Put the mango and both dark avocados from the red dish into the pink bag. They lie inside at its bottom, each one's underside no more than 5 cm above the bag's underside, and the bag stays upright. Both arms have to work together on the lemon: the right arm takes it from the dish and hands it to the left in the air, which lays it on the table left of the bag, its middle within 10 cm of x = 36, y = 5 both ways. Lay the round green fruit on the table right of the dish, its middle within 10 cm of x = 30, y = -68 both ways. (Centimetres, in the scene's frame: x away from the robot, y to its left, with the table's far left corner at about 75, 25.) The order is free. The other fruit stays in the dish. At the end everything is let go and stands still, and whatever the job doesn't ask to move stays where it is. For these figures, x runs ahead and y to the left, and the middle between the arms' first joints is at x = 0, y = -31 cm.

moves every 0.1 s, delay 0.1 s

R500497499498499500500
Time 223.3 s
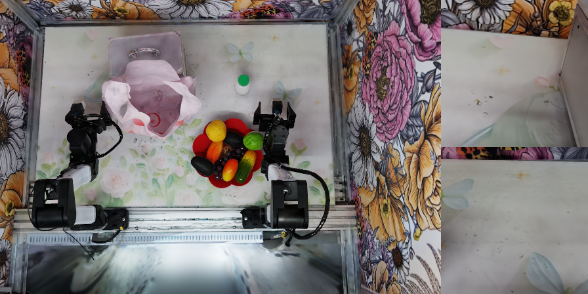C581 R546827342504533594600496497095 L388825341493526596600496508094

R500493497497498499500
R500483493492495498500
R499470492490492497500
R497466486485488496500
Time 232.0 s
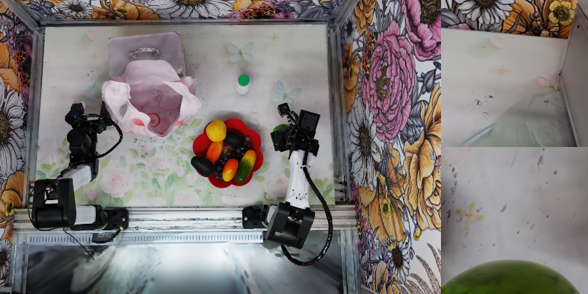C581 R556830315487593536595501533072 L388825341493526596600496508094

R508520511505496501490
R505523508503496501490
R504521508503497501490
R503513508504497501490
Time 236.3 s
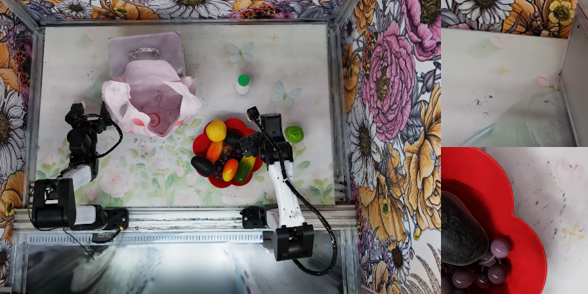C581 R527820309482592535591502541093 L388825341493526596600496508094

R465482503503509499500
R465485503503509499500
R468488503502509498500
R479489504502509498500
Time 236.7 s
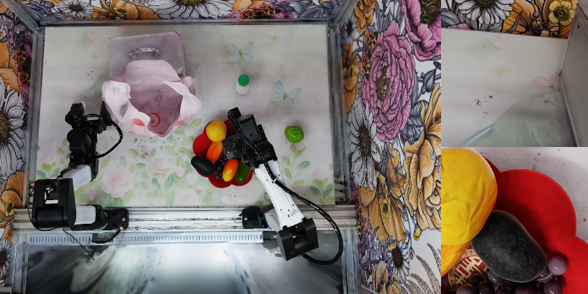C581 R513818308482592535591502541093 L388825341493526596600496508094

R484489505503509499500
R486489505504508499500
R485490504504506499500
R486489506504506499500
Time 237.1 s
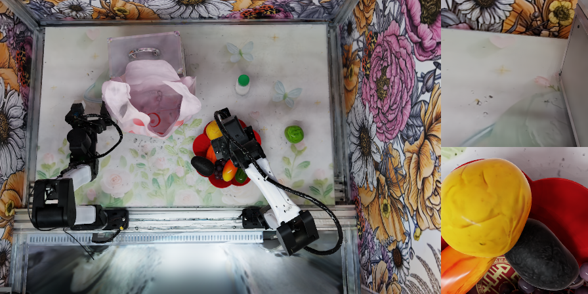C581 R506818307483592534592502539093 L388825341493526596600496508094

R489489507504506499500
R491489507504505499500
R493489506504504499500
R493489506504504499500
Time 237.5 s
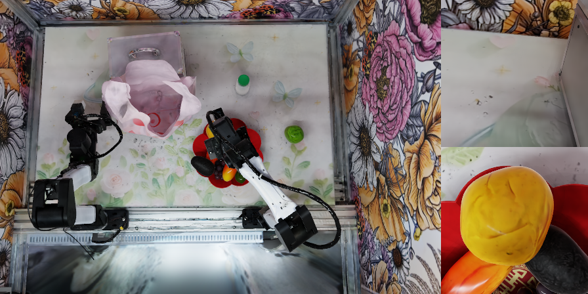C581 R502818307484593534593502537093 L388825341493526596600496508094

R493489506504504499500
R492490506504504499500
R496490506504504499500
R499490506504503499500
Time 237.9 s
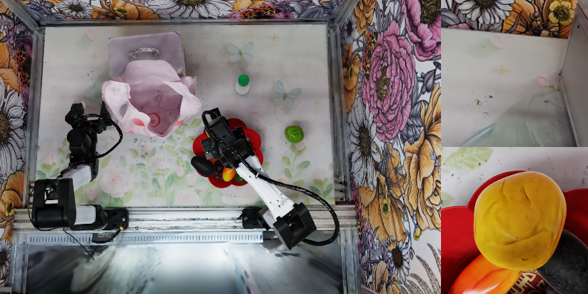C581 R500818307484593534593503537093 L388825341493526596600496508094

R501489506505503499500
R501489506505503499500
R501489506505503499500
R500489506505503499500
R500490505504502499500
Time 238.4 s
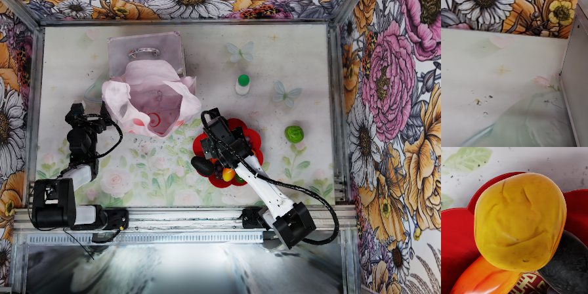C581 R500817307485592535593502536093 L388825341493526596600496508094

R501493504503502499500
R502497502
R501499500
hold
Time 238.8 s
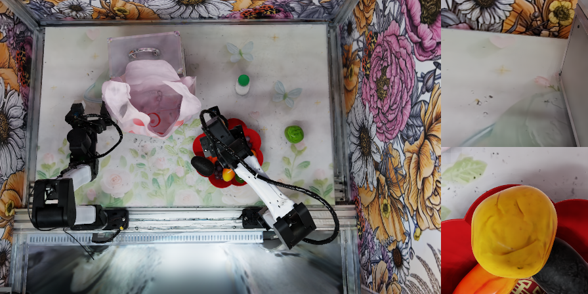C581 R500815309487591539594499534093 L388825341493526596600496508094

hold
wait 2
R498508503
R497516506
R495529512500499501500
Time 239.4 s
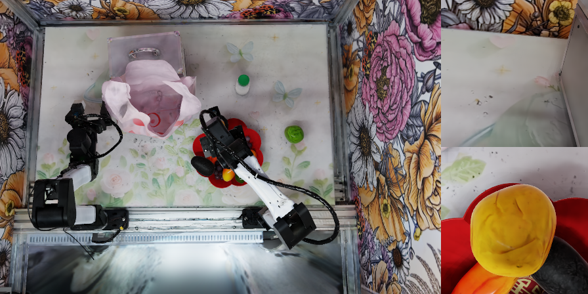C581 R500815309487591539594499534093 L388825341493526596600496508094

R494541516
R495541514
R494535514
R494527514501498502500
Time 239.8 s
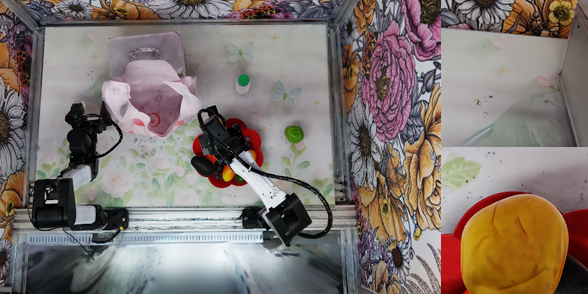C581 R499825312488592538594499533093 L388825341493526596600496508094

R494525513501498502500
R496525510
R497523507
R498521505
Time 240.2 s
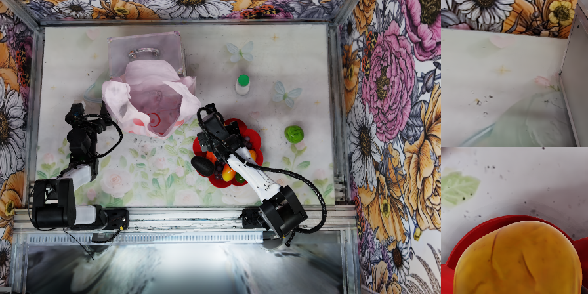C581 R497831316487591540594499533093 L388825341493526596600496508094

R499519504
R499519503
R500520503498498501500
R500520502498498501500
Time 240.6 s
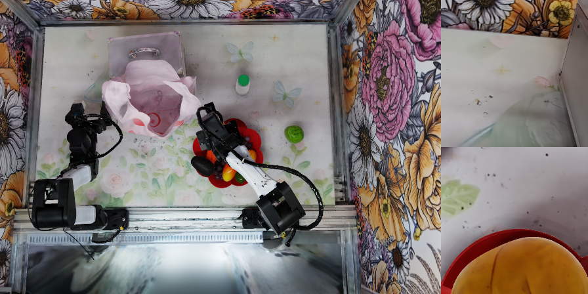C581 R496833318486590541594499533093 L388825341493526596600496508094

R501518501497498500500
R501515499497498500500
R501512498
R502510499
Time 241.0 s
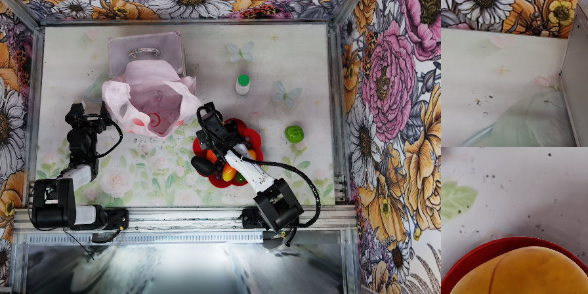C581 R496835318486591540594500534093 L388825341493526596600496508094

R502510499
R502510499
R501510498
R501508497
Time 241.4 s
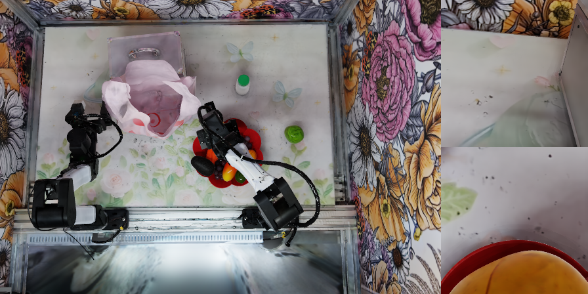C581 R496837318485591539594500534093 L388825341493526596600496508094

R501504498
hold
hold
hold
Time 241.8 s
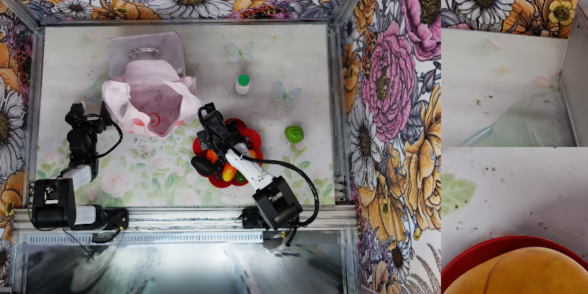C581 R496838318485591538594501535093 L388825341493526596600496508094

hold
R500500499500500500460
R500500499500500500460
R500500500501500500460
R500499500501500500460
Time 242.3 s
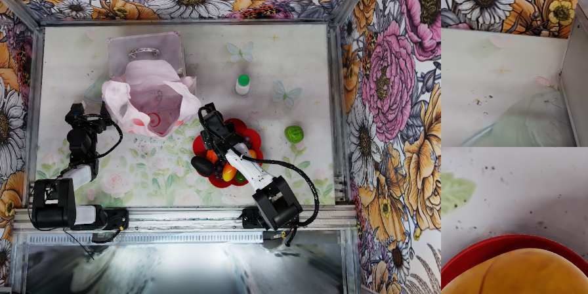C581 R496838318485591538594501535070 L388825341493526596600496508094

R500499500501500500460
R500498500500500500460
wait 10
R499498501
R499498501
R499498501
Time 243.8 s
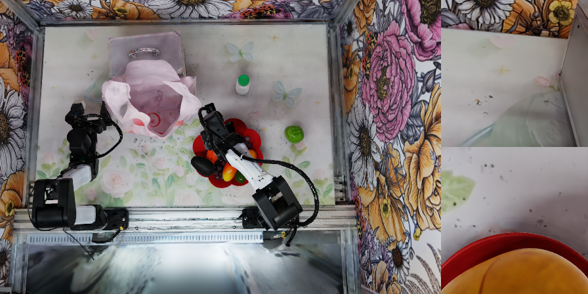C581 R496838318485592537594501535070 L388825341493526596600496508094

R499498501
R499499501
R499499502
R499499502
R499499502
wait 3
R500496500500500502490 L500498495500502500500
R501493499500500504490 L500496491501504500500
R503484496498499509490 L499489478501509501500
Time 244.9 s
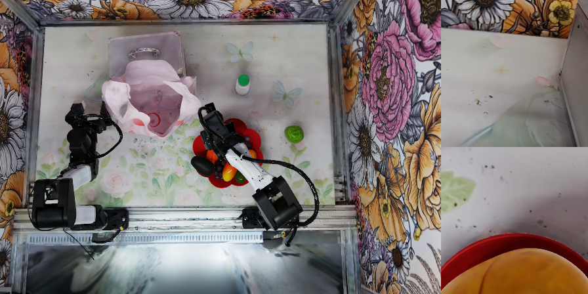C581 R496838318485592537594501535070 L388825341494526596600496507094

R505476493497499514490 L500483467502514502500
R506471489495498517490 L503479460503519502500
R504471485493496519490 L510482458502523503500
R502479483492495516490 L515492464499523502500
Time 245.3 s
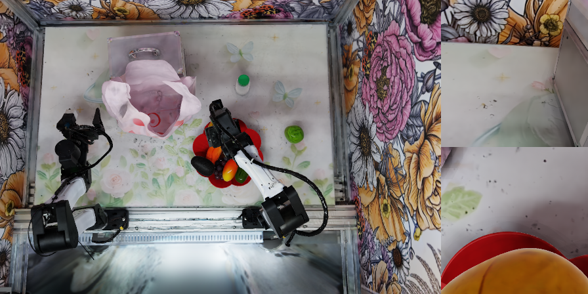C581 R499828318472588538593515533070 L384815330503519598600498497094

R497480480491494517490 L525498464497525502500
R493477479491494519490 L532500463496527502500
R492479482493495517490 L530503467495524501500
R487478480494495518490 L535503469496523501500
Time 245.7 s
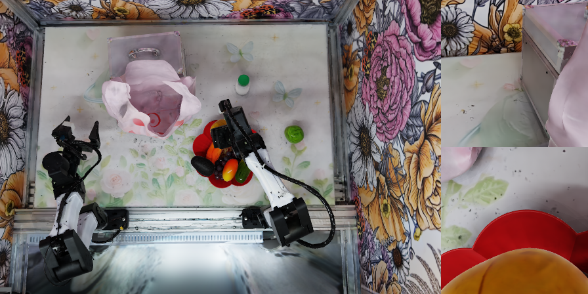C581 R500822315459586532589530533070 L388810322519517597598501480094

R482479477494495519490 L541506470495523500500
R481482477493495518490 L540505472496521500500
R480484475492496519490 L541502472497521500500
R478488472491497519490 L543503471497522500500
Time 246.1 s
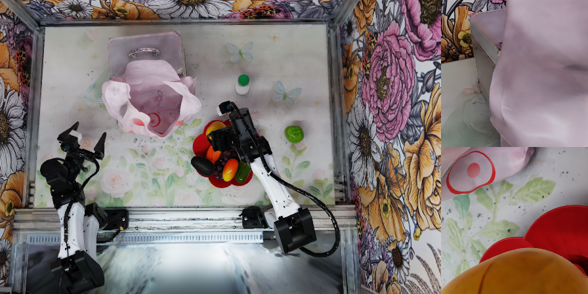C581 R496814310445578528582545536070 L397807314537517591592504462094

R479491472491498518490 L540503473496521500500
R477489473491498519490 L540500472497521501500
R474486473492497521490 L540498472498521501500
R475487476492497520490 L538494474499519501500
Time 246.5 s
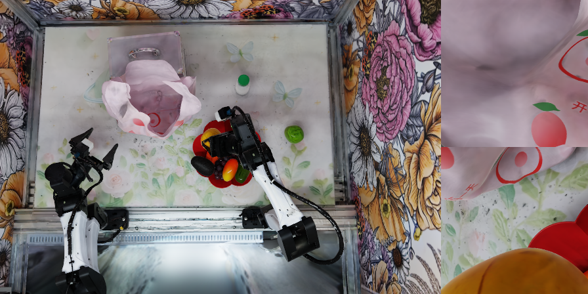C581 R491810304433570524573559534070 L409806306554517582583505445094

R474487475492497520490 L537490474500519501500
R472486476493497521490 L538486473501519502500
R473488477493497520490 L534486475501518502500
R471488479494497520490 L535487474501518502500
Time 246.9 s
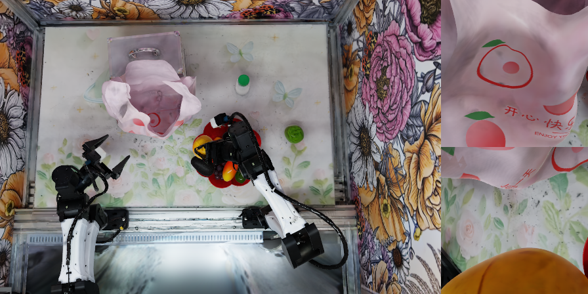C581 R484806296420557518560574530070 L423803297571517569568508427094

R469488480494497521490 L535489474501518502500
R471489482494497520490 L533489476502517501500
R473489484495498519490 L532489478503515502500
R475488487496498518490 L530489480503514502500
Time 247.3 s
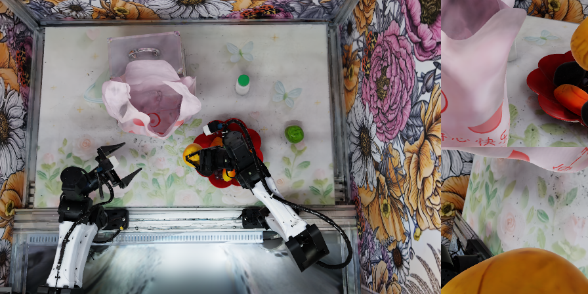C581 R476805290412545513547584526070 L434802290583518553552508415094

R477488488497498517490 L530489481504513502500
R483490492498498513490 L518491490503508501500
R488491495499499511490 L514493494503505501500
R491493496500499508490 L513491496504504500500
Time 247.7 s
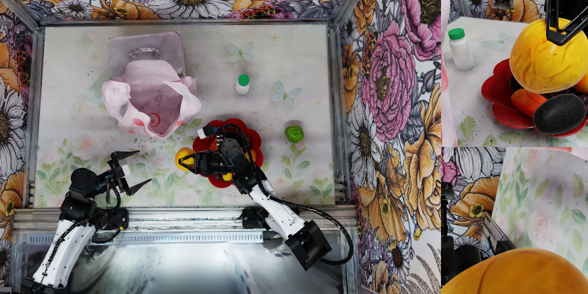C581 R471803288407536512538589524070 L442802284589519541540509409094

R492498494500498506490 L516489494505506500500
R493500494499498505490 L514488495505505499500
R495502495499498504490 L511487498505504499500
R496504496499499503490 L509486498506503499500
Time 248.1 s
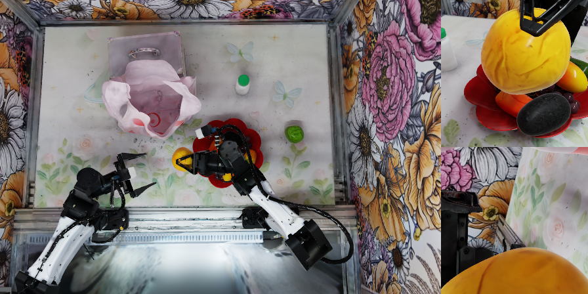C581 R469801287406531512533591524070 L446803281591521535534509406094

R496505496 L508486498506503499500
R497506496 L509486498506503498500
R498506497 L509486498505503498500
R498507497 L508487499505503498500
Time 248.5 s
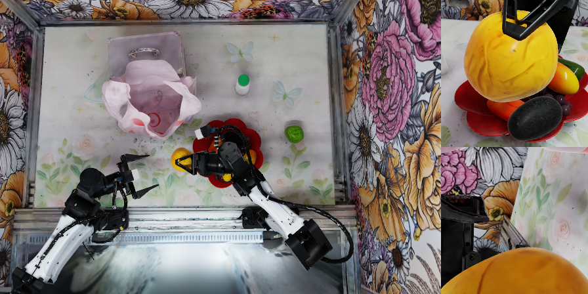C581 R469801287405529512531592524070 L449802279593521531530511405094

R499506497 L505487500505501498500
R499503498 L503486502505500498500
L502486502505500498500
L501487502504500498500
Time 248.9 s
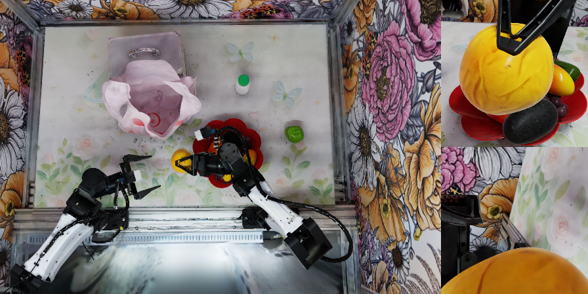C581 R468802286405529511531592524070 L450802279593521530529511405094

L501487501504500498500
L501489501504500498500
L501493501
L500496500
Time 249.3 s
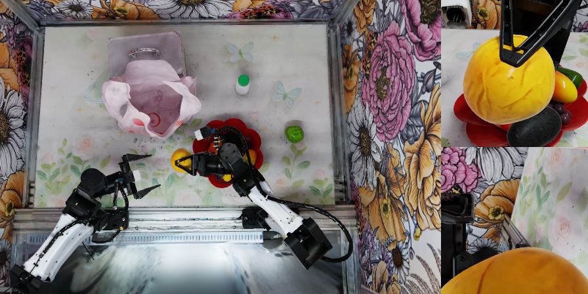C581 R468802286405528511530592524070 L450800280593518531529514405094

hold
hold
hold
hold
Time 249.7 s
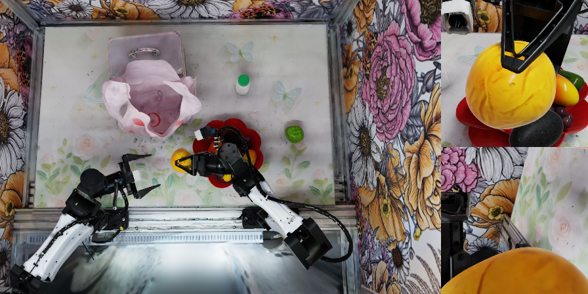C581 R468802286405528511530592524070 L450799280593518531529514405094

L508502502
L516503505
L529505511
L534506517
L529501518500497499500
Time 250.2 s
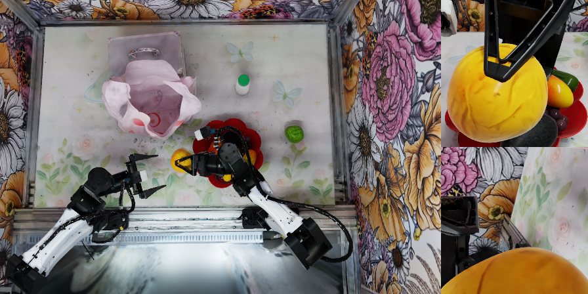C581 R468802286405528511530592524070 L458803280594521527524514404094

L524495518502495497500
L521490516503495495500
L521491513502497495500
L517495511501497497500
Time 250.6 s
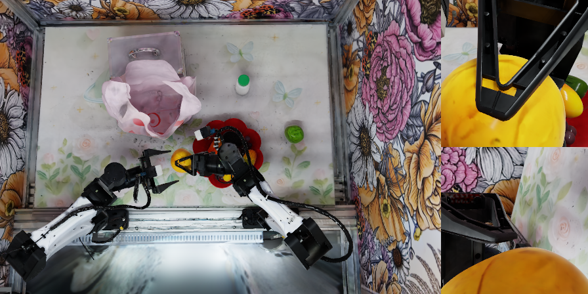C581 R468802286405528511530592524070 L465804284593522528526514404094

L513496510500497497500
L511496507500498497500
L510498507499498498500
L509500506
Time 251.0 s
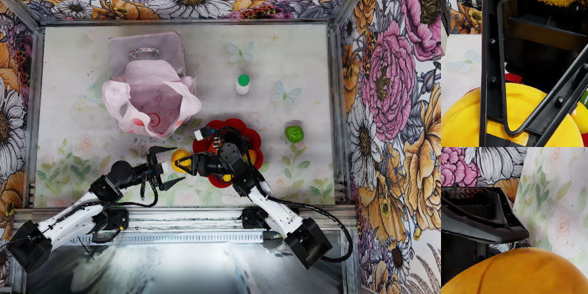C581 R468802286405529511530592524070 L470803286593520530527515405094

L509501505
L509501505
L507502504
L504501503
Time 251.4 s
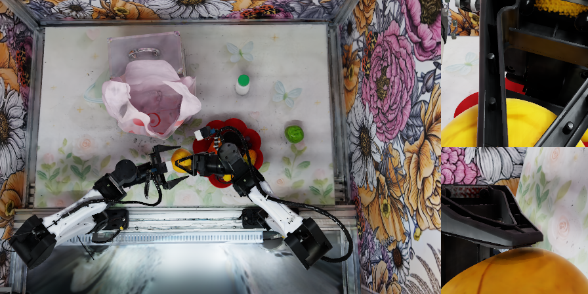C581 R468802286405529511531592524070 L473804287593520529527515405094

L502500502
hold
L501502501
L501502501
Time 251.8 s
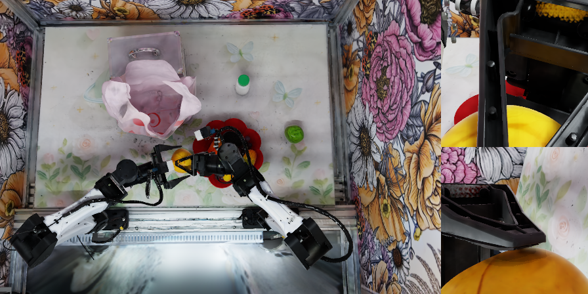C581 R468802286405529511531592524070 L473803287593519530527515405094

L501502501
L500502500
hold
hold
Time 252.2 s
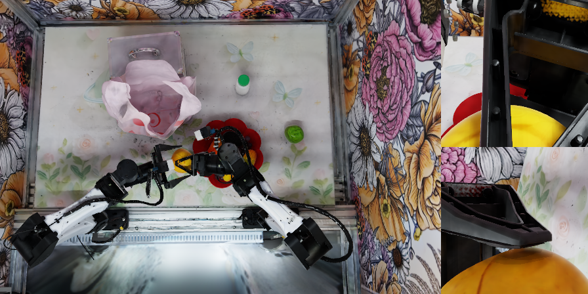C581 R468802286405529511531592524070 L473803287593519530528514405094

hold
L500501500500500500460
L500501500500500500460
L500501500500500500460
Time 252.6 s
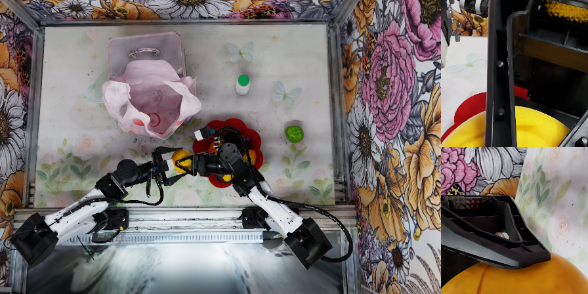C581 R468802286405529511531592524070 L473803288593519531528514405075

L500501500500500500460
L500501500500500500460
L500501500500500500460
R500500501500500500526
